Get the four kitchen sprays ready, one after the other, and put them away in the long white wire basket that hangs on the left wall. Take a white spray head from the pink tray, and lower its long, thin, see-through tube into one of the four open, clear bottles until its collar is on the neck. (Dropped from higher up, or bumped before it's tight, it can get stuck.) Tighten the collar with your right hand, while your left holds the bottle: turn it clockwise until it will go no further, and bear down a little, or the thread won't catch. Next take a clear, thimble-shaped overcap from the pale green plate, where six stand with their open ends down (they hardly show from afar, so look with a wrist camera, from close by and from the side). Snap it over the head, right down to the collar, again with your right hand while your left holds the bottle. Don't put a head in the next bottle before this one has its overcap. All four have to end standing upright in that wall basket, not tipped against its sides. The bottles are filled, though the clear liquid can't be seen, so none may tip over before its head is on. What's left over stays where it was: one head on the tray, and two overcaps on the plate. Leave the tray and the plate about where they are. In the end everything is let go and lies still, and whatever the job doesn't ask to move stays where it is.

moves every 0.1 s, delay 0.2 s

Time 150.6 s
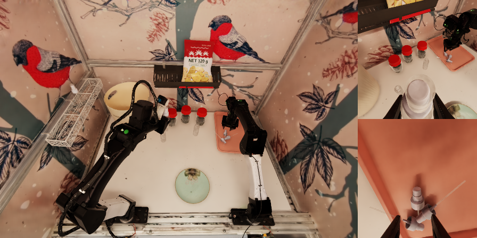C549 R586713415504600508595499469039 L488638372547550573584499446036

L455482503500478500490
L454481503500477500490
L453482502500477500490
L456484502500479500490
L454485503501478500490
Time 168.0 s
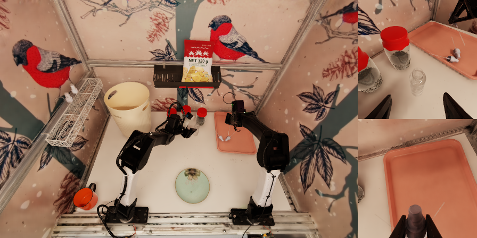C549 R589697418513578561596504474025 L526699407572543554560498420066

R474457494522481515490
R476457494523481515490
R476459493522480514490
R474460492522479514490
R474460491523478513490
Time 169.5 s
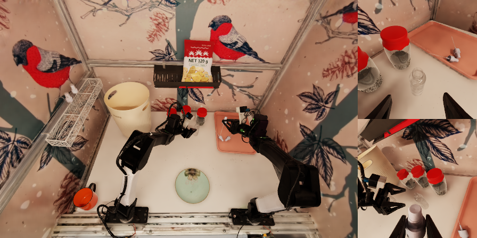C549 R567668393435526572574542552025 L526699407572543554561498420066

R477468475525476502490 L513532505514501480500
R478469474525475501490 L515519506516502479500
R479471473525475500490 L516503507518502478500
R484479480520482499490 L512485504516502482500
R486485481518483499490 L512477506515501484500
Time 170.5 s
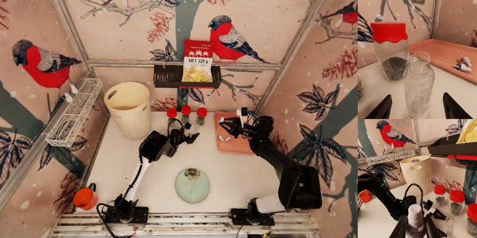C549 R556653378409498541540517590025 L534717413579509560560498420066

R491499494508491499490 L504494502504500495500
R491499495507492499490 L504496501503500496500
R492500496506492499490 L504498501503500496500
R492500497506492499490 L503499502503500496500
R493500498505493499490 L502499502503500497500
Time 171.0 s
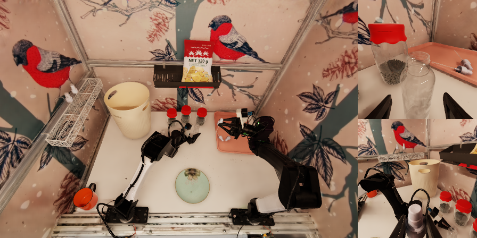C549 R554650374405495531531506595025 L536718414580504560560498420066

R494501501503495499490 L500499500502500497500
R496500503502497499490 L500497499
R497500505 L500496499
R498500506 L500496499
R498500506 L499497499
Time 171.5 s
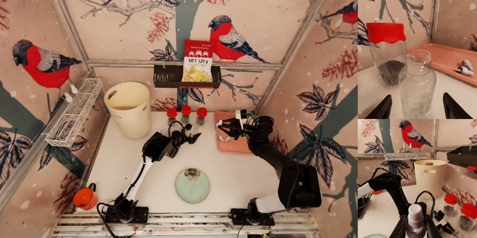C549 R552649372403495525524502597025 L537719415580502560560498420066

R498499506 L499498499
R498501505
R499502504
R499502502
L499502500
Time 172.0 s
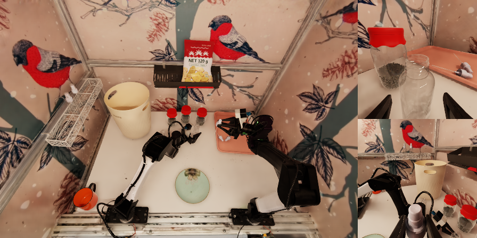C549 R552649373403495524523501597025 L538717414580499560559498420066

L499502500
L499503500
L499502500
L499502500
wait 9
L499501500
L499501500500500501460
L499500500500500501460
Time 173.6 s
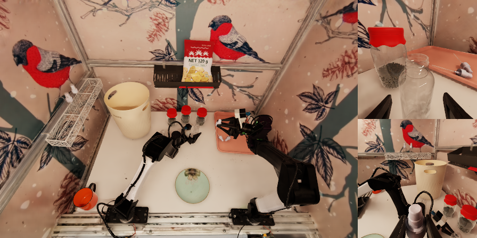C549 R551650373403495523523501597025 L537718414580499560559498420066

L500500500500500500466
L500499500500500500480
L500499500500500500480
L500500500500500500480
L500493498500501500490
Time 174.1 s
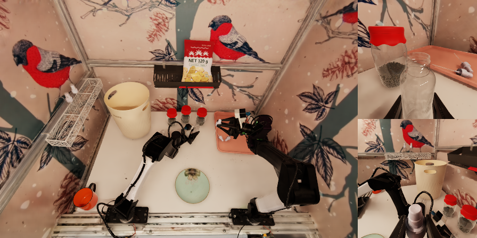C549 R551650373403495523523501597025 L537718414580499560560498420035

L501486497
L506484483500507500490
L511482469500513500490
L516481459501518500490
L521480451501521499490
L522480455502520499490
L523479453502521498490
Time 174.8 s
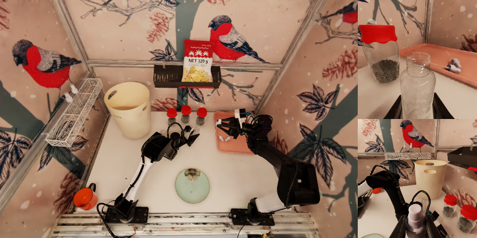C549 R551650373403495523523501597025 L537718409583501556556498417035

L523477451502522497490
L520477456502520497490
R500514499500498499490 L521476453503521497490
R500525499500497498490 L520475455503521497490
R500533498500495498490 L518474457503520496490
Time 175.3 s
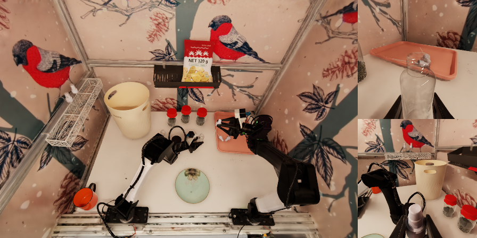C549 R551650373403495523523501597025 L543718392593503536536496407035

R500529495499496498490 L514474468504515496490
R500525494500496498490 L512473473504513496490
R500520493501497499490 L510473477504511496490
R500522494500497499490 L510472478504511496490
R501523494499497499490 L510472480505510496490
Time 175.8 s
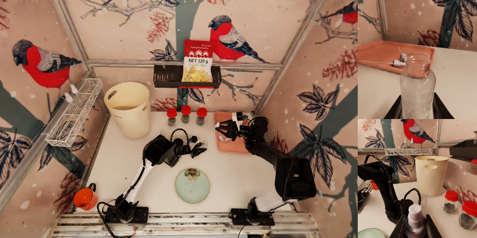C549 R551657374402497521521500598025 L547718380598504519520494402035

R501519494499497499490 L509472484505508495490
R501516494 L508472486505507495490
R501516494 L507471488505507495490
R501517494 L506471488505506495490
R501517494 L506471488505506495490
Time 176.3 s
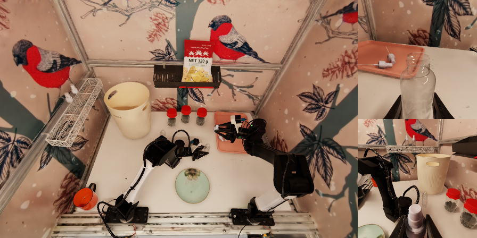C549 R551662374402497519519499598025 L549718374599504511511494401035

R501514494 L506471490505505495490
R501511494 L506471493505504495490
R501509494 L505470496506503495490
R501508495 L504471497506503495490
R501509495498498499490 L504471498506503495490
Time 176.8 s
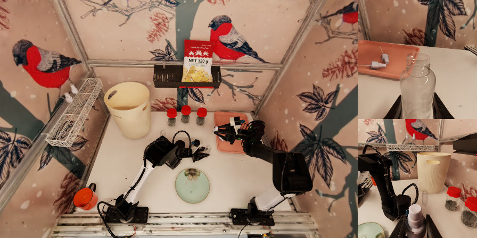C549 R551665374402497519519499598025 L550717371600504507508493401035

R501507496 L504471498505503495490
R501505497 L503474499505502495490
R501504498 L502482499504501497490
R500502499 L501493500
hold
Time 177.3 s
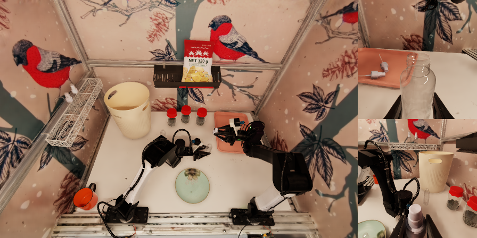C549 R551666373402498517517498598025 L550712371600501505506496400035

hold
hold
hold
R500498500
R500498500
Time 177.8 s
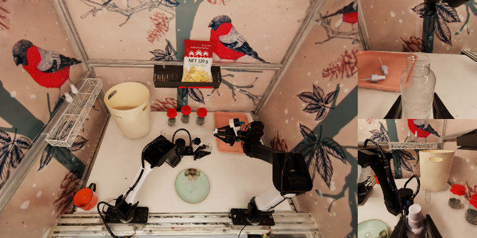C549 R551667372401499517517501599025 L551710371600500505505498400035

R500498500
R501498500
R500498500
R500498500
R500498500
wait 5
R500491500
R499484499500500501490
R499477499500500502490 L500493500
R498473500 L501485500
R499478501 L501482500
R499484501 L501479500
R500491501 L500479499
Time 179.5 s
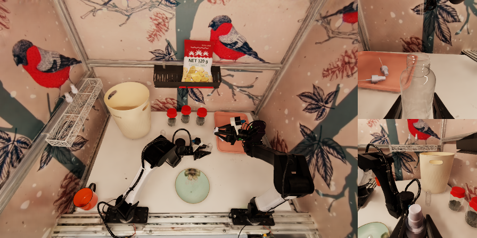C549 R551663372401498517517501599025 L551709371600500505505498400035

R499495502 L500482499
R499495502 L500485498
R499495502 L500488498
R500495501 L500491498
R500497501 L499493498
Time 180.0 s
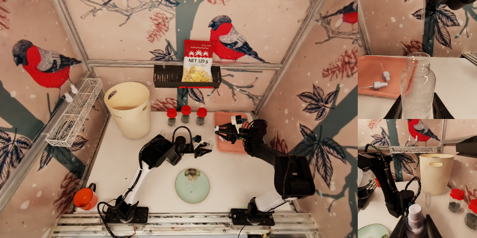C549 R551660372401497517517501599025 L551704371600499505505499400035

L499494498
L499494498
L499493498
L499494498
L499497498
